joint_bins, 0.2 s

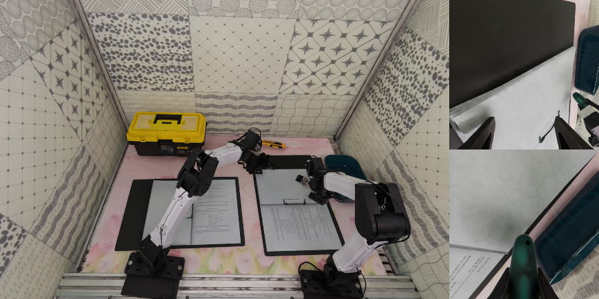R joints 9 96 52 -31 32 -47, 328 -344 59, 28 -50 -82, 70 -48 53, 26. L joints -34 141 114 -28 30 -41, 443 -98 55, 11 -70 -71, -9 -71 70, 65. Camera -208 67 902, 66 4 -75, 8 -100 3

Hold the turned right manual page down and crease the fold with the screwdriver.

129 130 125 132 128 129 0 128 129 128 127 128 128 178
